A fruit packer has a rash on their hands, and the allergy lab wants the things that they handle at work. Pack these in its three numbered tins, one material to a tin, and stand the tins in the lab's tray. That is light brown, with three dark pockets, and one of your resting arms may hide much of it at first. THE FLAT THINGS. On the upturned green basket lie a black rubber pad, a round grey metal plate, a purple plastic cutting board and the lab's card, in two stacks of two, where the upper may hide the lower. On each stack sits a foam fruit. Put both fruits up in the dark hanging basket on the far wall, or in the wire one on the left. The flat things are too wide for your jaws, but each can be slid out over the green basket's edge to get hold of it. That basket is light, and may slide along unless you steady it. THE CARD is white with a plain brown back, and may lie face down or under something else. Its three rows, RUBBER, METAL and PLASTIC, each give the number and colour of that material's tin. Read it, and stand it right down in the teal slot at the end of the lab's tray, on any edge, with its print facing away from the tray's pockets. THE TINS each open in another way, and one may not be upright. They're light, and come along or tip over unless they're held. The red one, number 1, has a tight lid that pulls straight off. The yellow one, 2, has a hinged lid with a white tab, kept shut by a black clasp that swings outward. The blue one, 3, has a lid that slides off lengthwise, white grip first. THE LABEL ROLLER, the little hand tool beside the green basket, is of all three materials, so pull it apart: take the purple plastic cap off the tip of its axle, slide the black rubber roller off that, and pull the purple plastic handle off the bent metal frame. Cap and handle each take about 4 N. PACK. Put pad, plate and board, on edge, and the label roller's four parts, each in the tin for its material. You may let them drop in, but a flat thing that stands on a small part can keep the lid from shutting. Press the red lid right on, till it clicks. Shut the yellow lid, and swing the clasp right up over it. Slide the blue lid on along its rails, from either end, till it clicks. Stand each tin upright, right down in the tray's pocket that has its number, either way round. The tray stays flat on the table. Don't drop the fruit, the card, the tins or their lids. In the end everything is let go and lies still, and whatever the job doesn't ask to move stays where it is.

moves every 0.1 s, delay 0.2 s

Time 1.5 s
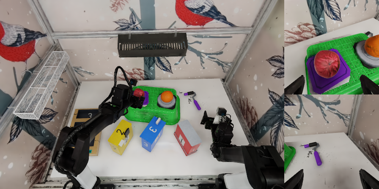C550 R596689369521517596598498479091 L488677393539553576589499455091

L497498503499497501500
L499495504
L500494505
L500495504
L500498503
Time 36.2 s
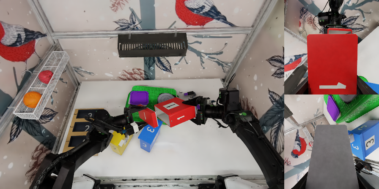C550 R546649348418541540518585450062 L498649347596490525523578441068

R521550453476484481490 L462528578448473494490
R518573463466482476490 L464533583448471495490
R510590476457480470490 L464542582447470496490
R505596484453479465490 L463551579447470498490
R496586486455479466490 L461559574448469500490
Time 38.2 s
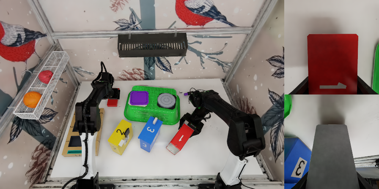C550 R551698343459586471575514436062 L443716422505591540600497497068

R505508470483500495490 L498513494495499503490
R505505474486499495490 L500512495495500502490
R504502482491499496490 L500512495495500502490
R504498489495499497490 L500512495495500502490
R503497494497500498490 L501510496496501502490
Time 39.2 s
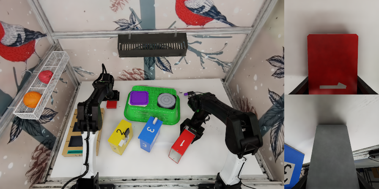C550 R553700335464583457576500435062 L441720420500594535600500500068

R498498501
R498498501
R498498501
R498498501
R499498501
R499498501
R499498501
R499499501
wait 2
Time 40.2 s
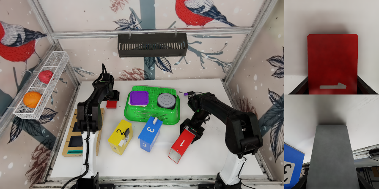C550 R552700335463582457576500435062 L441720420500594535600500499068

hold
hold
R500499501501500500530 L500499500501500500523
R500499501501500500530 L500500500501500500523
R500500501501500500526 L500500500501500500521
R502502504
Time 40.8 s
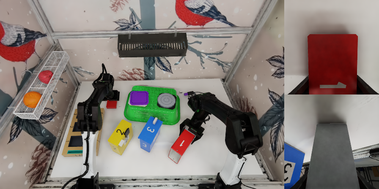C550 R552700334462582456575500434077 L441720420500594535600500499079

R502502504503499499500 L500501497
R502502504503499499500 L500501497
R502502504503499499500 L500499497
R502502504503499499500 L500489496
R502502504503499499500 L500481493
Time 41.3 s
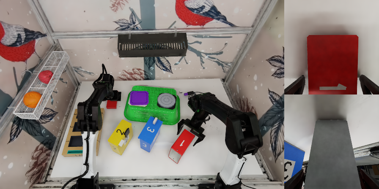C550 R552699334461581456575500434090 L441721421500593535600500499090

R504490506505499501500 L500473492
R507479508507499502500 L500467491
R506466506510499501500 L500470494
R506458500511499498500 L500478496
R503454488516499490500 L500487496
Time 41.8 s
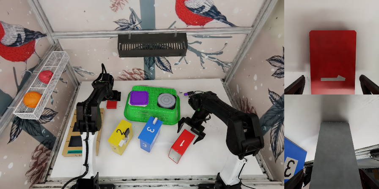C550 R552695337461584463576506435090 L441716419500593536600500499090

R500454479521500483500 L500491496
R494463472527502475500 L500491496
R492473471532506470500 L500491497
R490493476534511467500 L500491498
R490510482535515465500 L500491499
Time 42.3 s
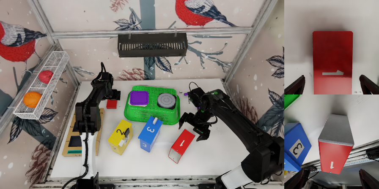C550 R548675328478597493582515444090 L441715418500594535600500499090

R487522491533518466500 L500493500
R485525497533520468500 L500496500
R490525506528519474500
R497525509523517478500
R505516511517513486500
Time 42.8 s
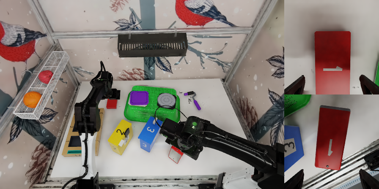C550 R539679317513596525583504444090 L441713418500593536600500499090

R509509510511509490500
R509505506507504493500
R508505504504502493500
R507506502503501493500
R507506502502500493500
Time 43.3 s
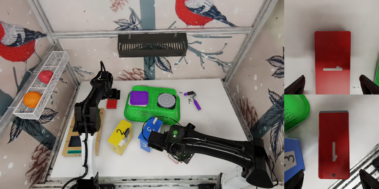C550 R538683319526589537575505434090 L441713418500593536600500499090

R506506501501500494500
R504504501500500496500
R502502500
hold
hold
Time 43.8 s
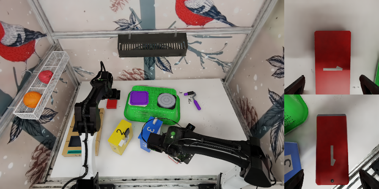C550 R539684320531587538575502434090 L441713417500593536600500499090

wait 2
R502508503
R505515506
R506521511
R503522515
R501520517501500504500
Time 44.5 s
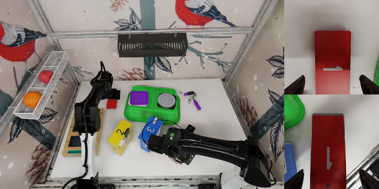C550 R542687319534586537575498434090 L441713417500593536600500499090

R499517517502499505500
R495510514502499505500
R494504510502499505500
R492499508502499505500
R495498506502499504500
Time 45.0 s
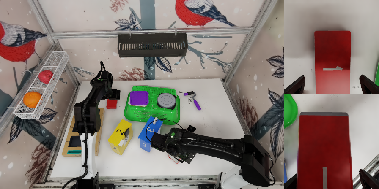C550 R544695323535587536575497434090 L441713417500593536600500499090

R496498506502499503460
R497498505501500503460
R498498504501500502460
R498498503501500502460
R498498503501500502460
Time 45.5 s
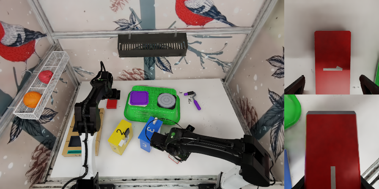C550 R544696324533587537575499434062 L441713418500593536600500499090

R498498502501500502460
R498498502
R498498501
R498498500
R498498500
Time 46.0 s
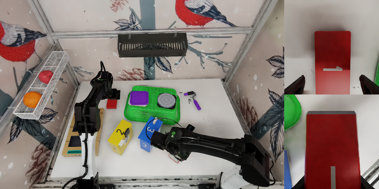C550 R544695325533587537575499434062 L441713418500593536600500499090

R499490500
R500481499
R505469499496503506490
R511458500492507512490
R524457499486514524490
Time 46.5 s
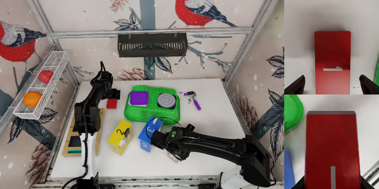C550 R542693325530588537575502434062 L441713418500593536600500499090

R532461497480518532490
R531474492476521539490
R520483488475520544490
R505495485477519549490
R497504484479519552490
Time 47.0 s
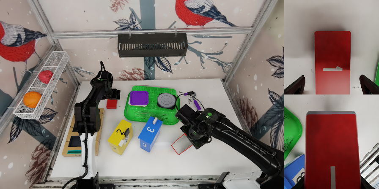C550 R556679329504598520549516414062 L441713418500593536600500499090

R492512484482520555490
R488512489486522558490
R486513493492522558490
R487513496497522558490
R488512501503518551490
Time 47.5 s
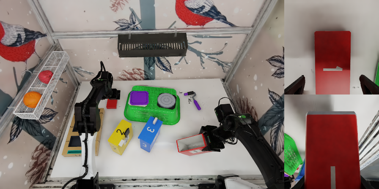C550 R567689322450587507496505400062 L441713418500593536600500499090

R489510504507514545490
R489507507509507533490
R490506507509503523490
R491503506508501514490
R492503505505501510490
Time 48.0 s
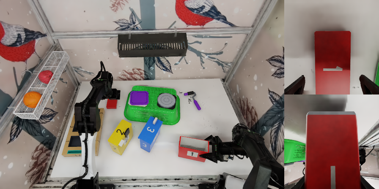C550 R567698320422559520474498404062 L441713418500593536600500499090

R494504505503501508490
R495505505502500507490
R496504504502500506490
R497503503502500504490
R498502502501500503490
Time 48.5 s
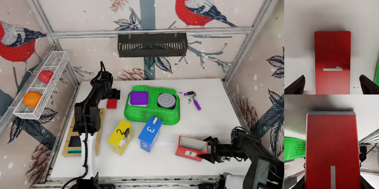C550 R566700321418552523473500404062 L441713418500593536600500499090

R498501502
R498501502
R498501502
R498501501
hold
hold
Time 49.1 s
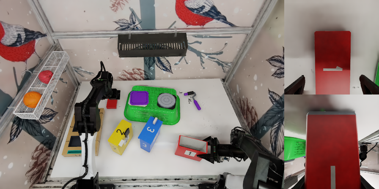C550 R565701322417551523473500404062 L441713418500593536600500499090

hold
hold
hold
hold
hold
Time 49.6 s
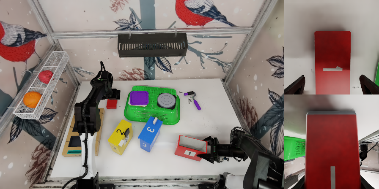C550 R565701322417550524472500404062 L441713418500593536600500499090

hold
R500501500501499500530
R500501499500499500530
R507496497500499500526
R514489494
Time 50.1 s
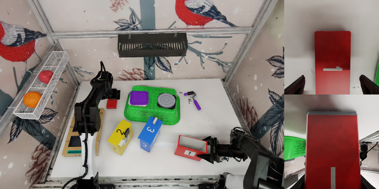C550 R565701322417550524473501404077 L441713418500593536600500499090

R518478493497500500500
R517468493497499498500
R501457494497496496500
R487451494496494494500
R472445496497492492500
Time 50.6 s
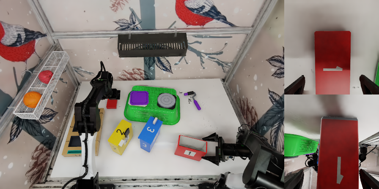C550 R572698323419552526473506404090 L441713418500593536600500499090

R463443498495492490500
R454445502495490487500
R450448506495490483500
R443459513499487477500
R440469519502485473500
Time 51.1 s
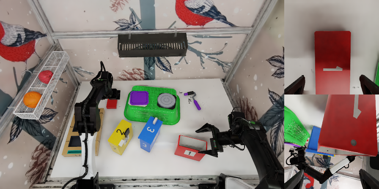C550 R555676323425566509503517402090 L441713418500593536600500499090

R436488527507480468500
R435501533512476465500
R438516537517471464500
R443524537520468463500
R458528535521468466500
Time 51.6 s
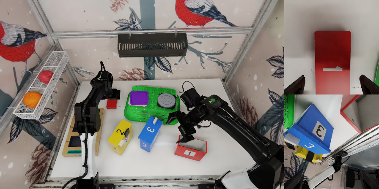C550 R522671333454588492549518415090 L441713418500593536600500499090

R468527532520468469500
R488520523516475475500
R498513517513481480500
R509504507508489486500
R510497504506495491500
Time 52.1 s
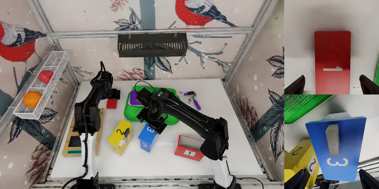C550 R504683345484599500581513443090 L441713418500593536600500499090

R509494501503498495500
R506494500502500496500
R505494499501501497500
R505494499501501497500
R503495499
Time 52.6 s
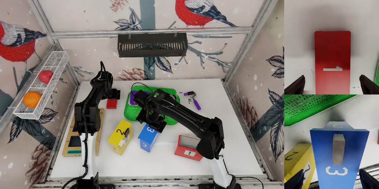C550 R505685346492600504586509451090 L441713418500593536600500499090

R502498499
hold
hold
hold
hold
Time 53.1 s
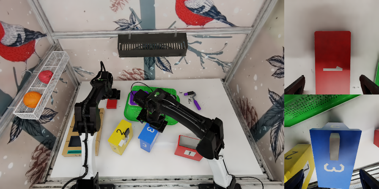C550 R506683346494600505587507451090 L441713418500593536600500499090

hold
hold
hold
R499508499499500499500
R500517499498500498500
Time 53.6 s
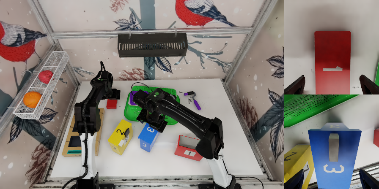C550 R506684346494600504586507450090 L441713418500593536600500499090

R500525499497500496500
R501531498496500495500
R500525498496500496500
R500516499498500497500
R500507499
R500504499
